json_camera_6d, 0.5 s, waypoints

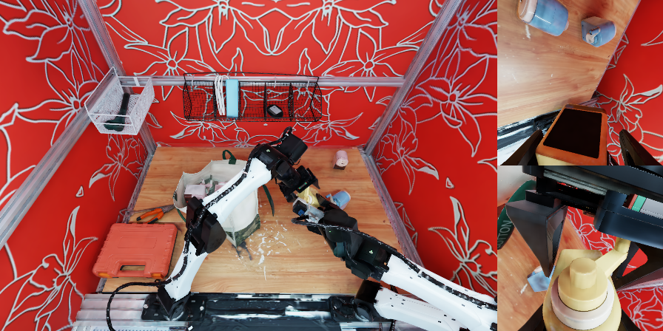R 214 121 745, -16 -50 85, 52 -78 -36, 48. L 199 94 768, 65 53 54, 72 -64 -24, 72. Camera 880, 0 -65 -76
{"right": {"position": [0.214, 0.121, 0.745], "rotation": [-0.840, -0.385, -0.382, 0.519, -0.776, -0.359], "gripper": 0.048}, "left": {"position": [0.199, 0.094, 0.768], "rotation": [-0.219, -0.552, 0.805, 0.724, -0.645, -0.245], "gripper": 0.072}}

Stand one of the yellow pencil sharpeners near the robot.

{"right": {"position": [0.222, 0.126, 0.749], "rotation": [-0.831, -0.431, -0.353, 0.540, -0.777, -0.323], "gripper": 0.004}, "left": {"position": [0.144, 0.054, 0.737], "rotation": [-0.168, -0.611, 0.774, 0.725, -0.608, -0.323], "gripper": 0.073}}
